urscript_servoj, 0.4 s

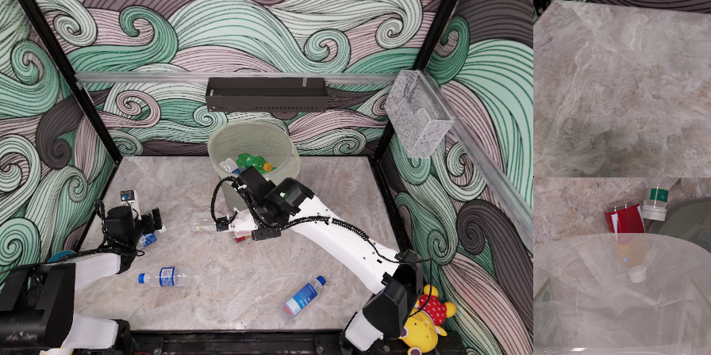R joints 48 92 94 -69 8 -56, 262 -52 241, 38 19 -91, 90 17 41, 51. L joints 3 82 26 28 -7 -3, 384 335 112, 88 15 -46, 16 -99 -1, 94. Camera -128 -64 881, 65 -1 -76, -1 -100 1
servoj([0.8351, 1.6048, 1.6345, -1.2037, 0.1465, -0.9820]) # right
rq_move(117) # right
servoj([0.0452, 1.4376, 0.4597, 0.4932, -0.1263, -0.0597]) # left
rq_move(1) # left

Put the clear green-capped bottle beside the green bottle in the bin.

servoj([0.7274, 1.7598, 2.1476, -1.2591, 0.2206, -1.1222]) # right
rq_move(226) # right
rq_move(0) # left
